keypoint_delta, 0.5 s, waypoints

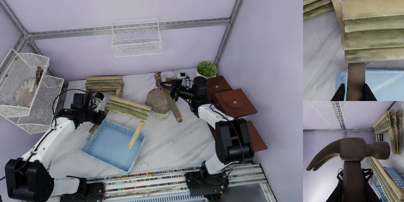R 39 635 529, -92 3 39, 3 100 -2, 27. L -285 749 432, 22 85 49, 92 -1 -40, 25. Camera 913, -2 82 57, 100 3 0

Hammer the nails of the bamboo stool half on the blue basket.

R496506505500528495499474496 L457535409478502507525502487
